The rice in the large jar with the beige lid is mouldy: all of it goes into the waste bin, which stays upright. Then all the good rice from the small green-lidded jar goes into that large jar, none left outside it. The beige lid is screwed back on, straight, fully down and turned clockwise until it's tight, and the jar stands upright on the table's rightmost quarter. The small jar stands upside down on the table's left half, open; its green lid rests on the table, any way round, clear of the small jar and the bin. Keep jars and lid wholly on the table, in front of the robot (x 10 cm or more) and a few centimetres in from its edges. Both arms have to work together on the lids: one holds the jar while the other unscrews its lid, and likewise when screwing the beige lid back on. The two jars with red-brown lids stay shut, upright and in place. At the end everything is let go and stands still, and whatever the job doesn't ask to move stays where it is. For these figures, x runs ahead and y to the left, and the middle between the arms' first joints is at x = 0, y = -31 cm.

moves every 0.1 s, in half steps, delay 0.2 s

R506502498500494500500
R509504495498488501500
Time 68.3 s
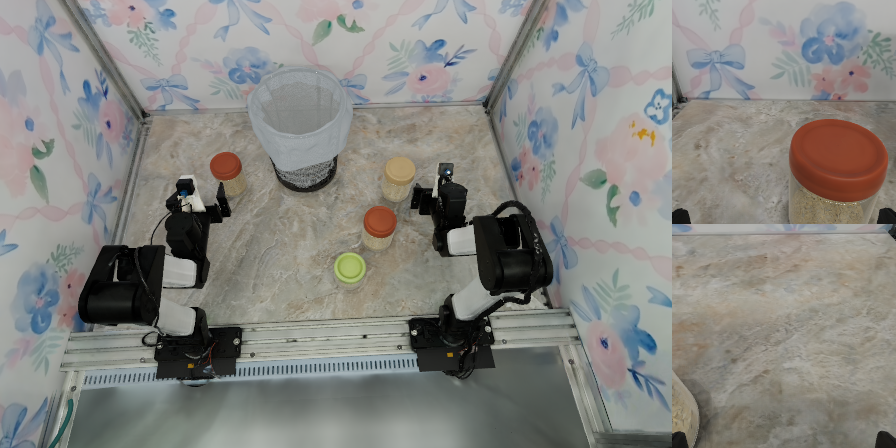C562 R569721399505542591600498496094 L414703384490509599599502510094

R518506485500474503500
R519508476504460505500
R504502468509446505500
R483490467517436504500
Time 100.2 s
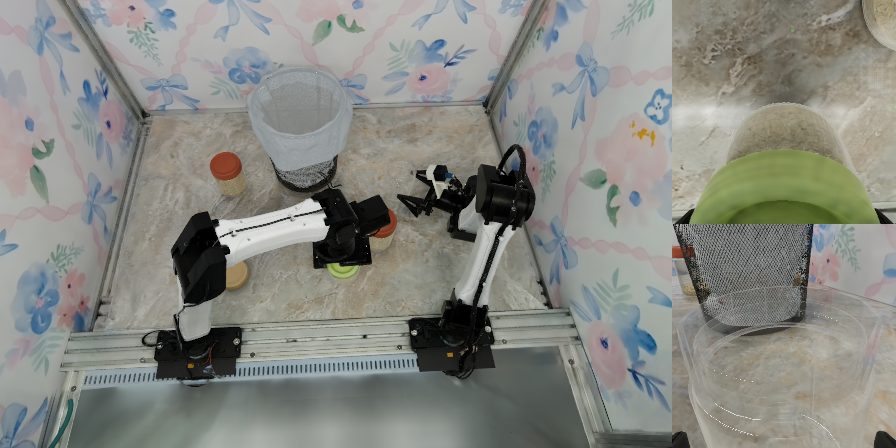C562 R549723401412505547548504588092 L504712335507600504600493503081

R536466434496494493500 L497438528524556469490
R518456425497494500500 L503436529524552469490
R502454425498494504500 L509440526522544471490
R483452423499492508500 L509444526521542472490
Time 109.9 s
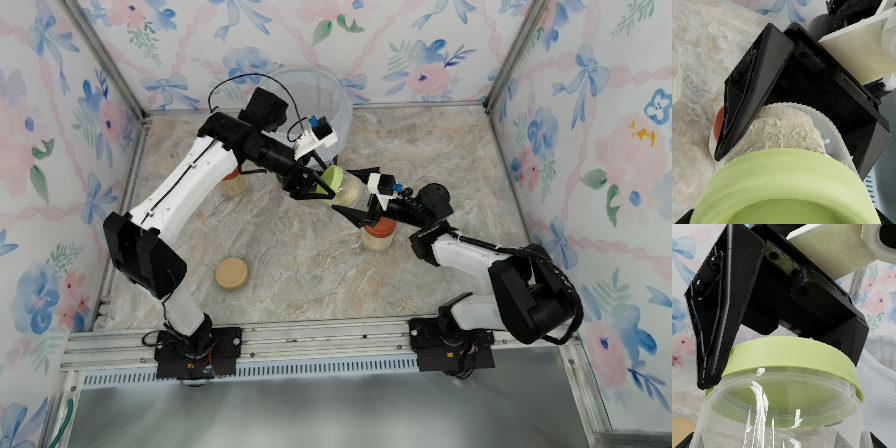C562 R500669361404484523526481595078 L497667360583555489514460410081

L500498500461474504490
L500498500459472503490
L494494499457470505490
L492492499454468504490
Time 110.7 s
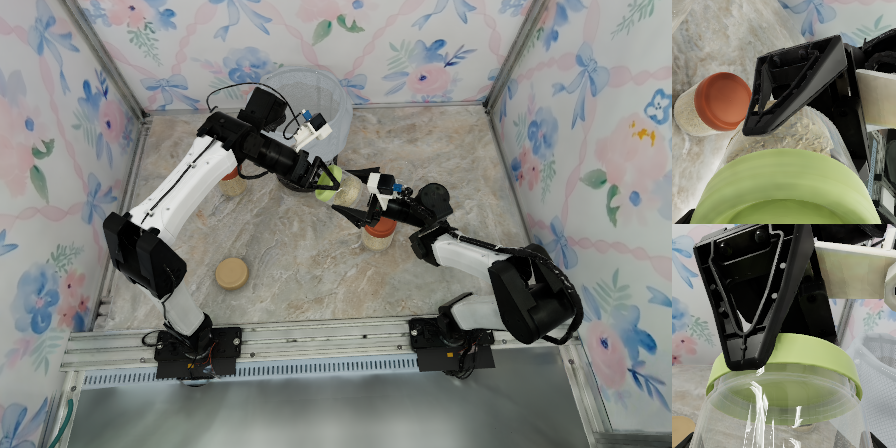C562 R500670361404485523526481595078 L497667361583555489539429442081

R500494497 L473470496479486500490
R500494497 L476470496487492497490
R500494497 L479478494492496499490
R500492497 L480484491493498501490
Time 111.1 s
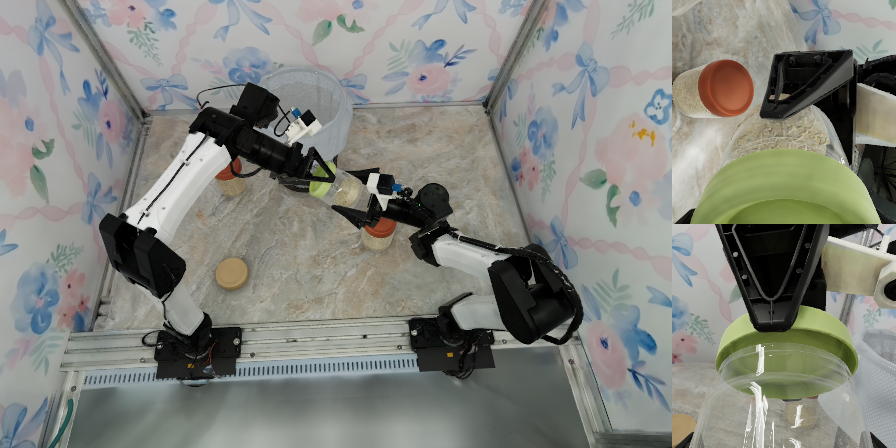C562 R500670361404485524526482595078 L494664362583555490546423457081

R500490497 L483488489493500501490
R502490499 L483492489493500501490
R502492499 L481494490
R500492500 L485494492
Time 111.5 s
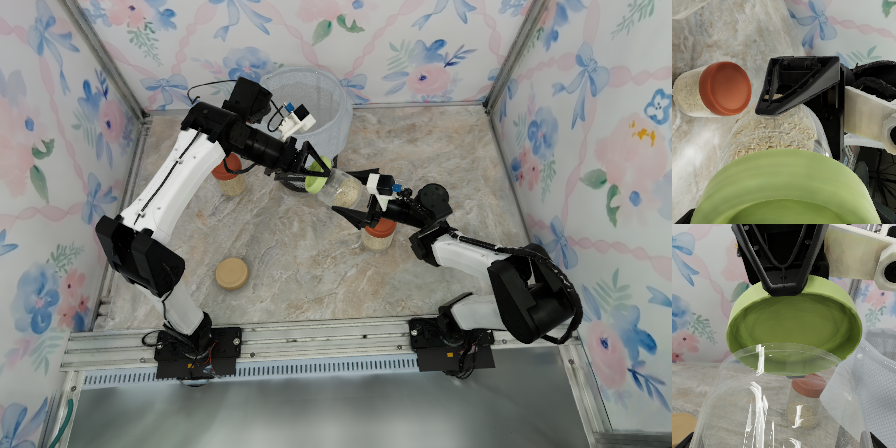C562 R500671361404485523526482595078 L491661362583554491547422459081

R500494500 L491496492
L495498491
L495502491
L496502493
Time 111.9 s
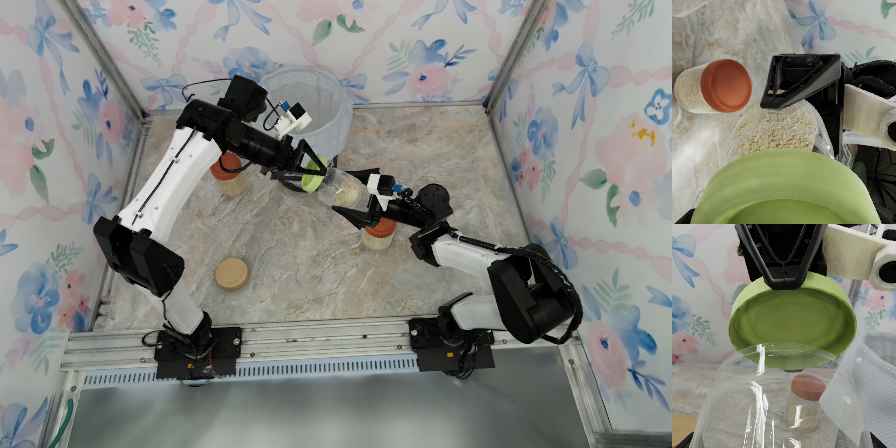C562 R500670361404485523526481595078 L490660362583554491547421460081

L496502493
L498502494
L497502497
hold
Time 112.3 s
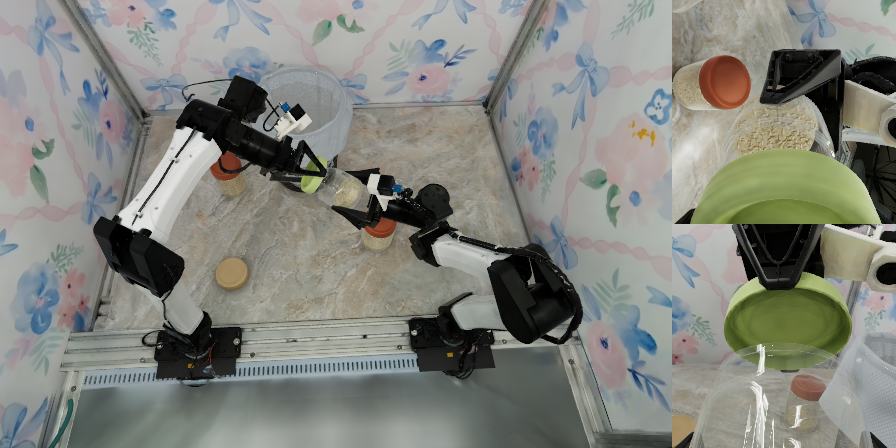C562 R500670361404484523526481595078 L489661361583554490547421460081

hold
hold
hold
R510502499497502497490 L490500501498498501490
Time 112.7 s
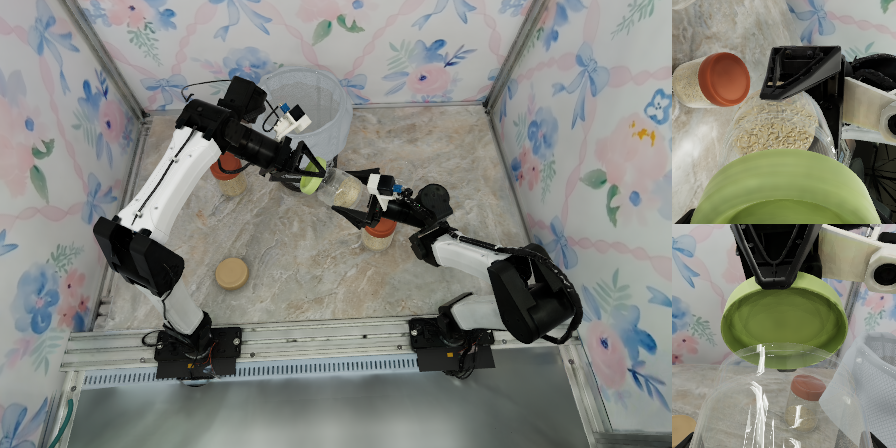C562 R500670361404484523526481595078 L489661361583554490547421461081

R520504496496504495490 L479502500498494504490
R545514491493506488490 L453506497495484509490
R564526486489508483490 L434508493492476512490
R578546481482510479490 L418518486490470519490
R577562477475508476490 L412532485486464524490
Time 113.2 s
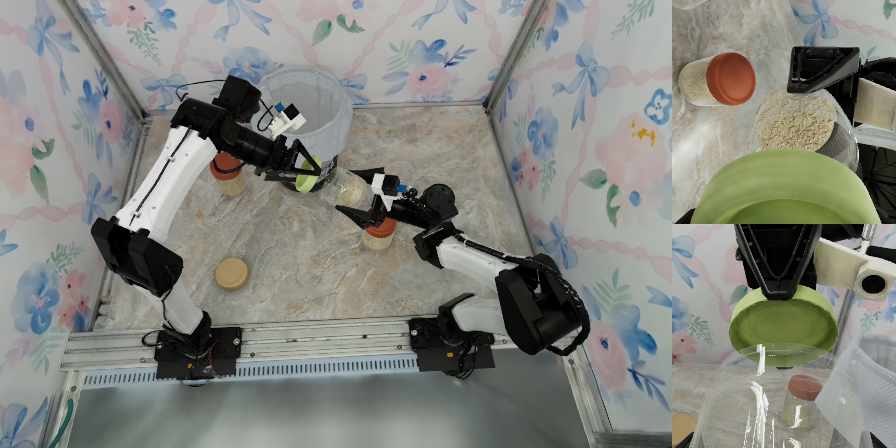C562 R504668360404485525528480594078 L485661362583555492549421463081

R576572476471506475490 L416552490480464529490
R575576474468504474490 L419570497477462532490
R573578472468504477490 L426582505475462536490
R572580468465504480490 L428590508477462538490
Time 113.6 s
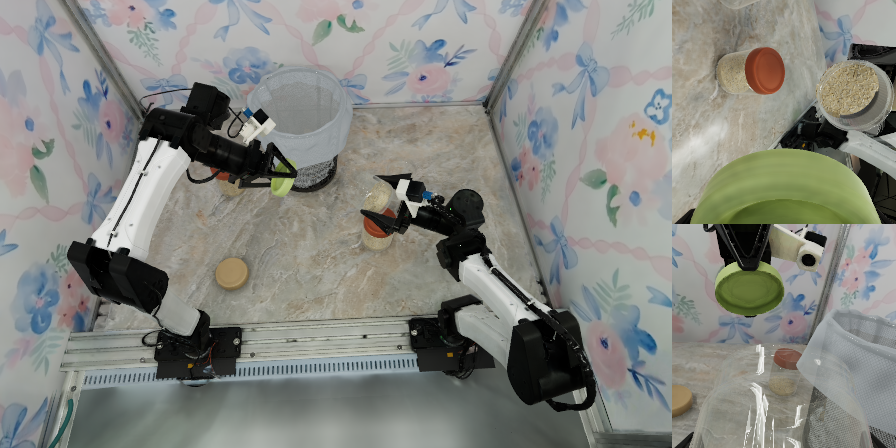C562 R518670358406494534534479592078 L473662360579561503559423475081

R571580464465504483490 L432590510478464539490
R570578459466504487490 L435592513481464539490
R568570454469506494490 L436590517484464540490
R563556447474506501490 L434590518485464538490
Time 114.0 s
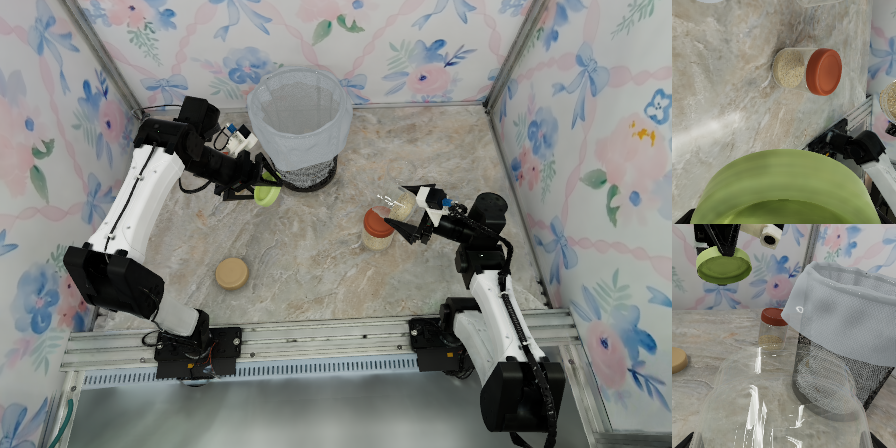C562 R532678357410507544542484589078 L463674361569572506573432494081

R534538451480500504490 L448564515492472530490
R521534451482500510490 L449558514492474528490
R513532450486502514490 L455552512493476526490
R522528458487510516490 L452556509491476526490
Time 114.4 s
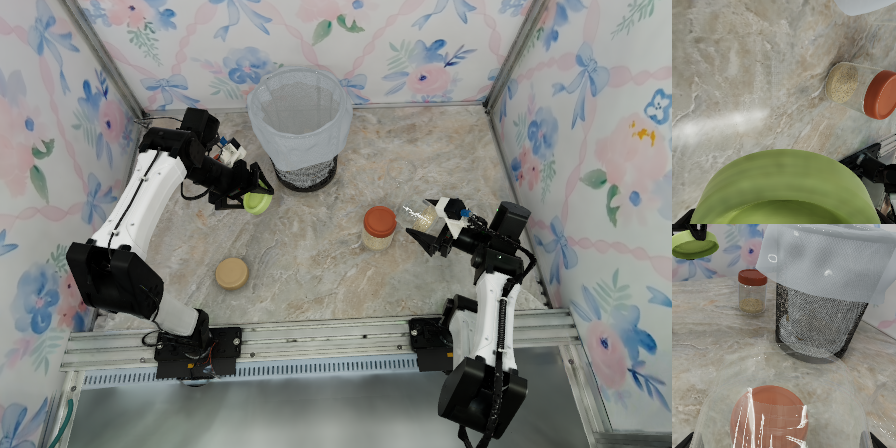C562 R544686354417516553552489585078 L456685363557582508581443509081

R512514464490506516490 L461546506492480522490
R501504467494502518490 L463540505494482521490
R497498469498504517490 L467538504494482518490
R498494473498506517490 L467538501493484519490
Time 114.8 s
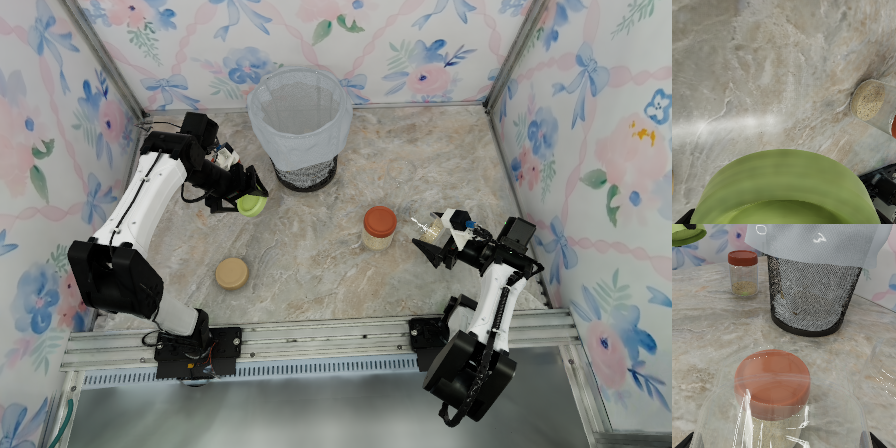C562 R549693351421520558558494581078 L451690364549586510585450517081

R499490477500508518490 L469536500494484518490
R498490478497506521490 L472534500493486516490
R499490483495508522490 L470534499493486516490
R494486484495506522490 L475528498494488515490
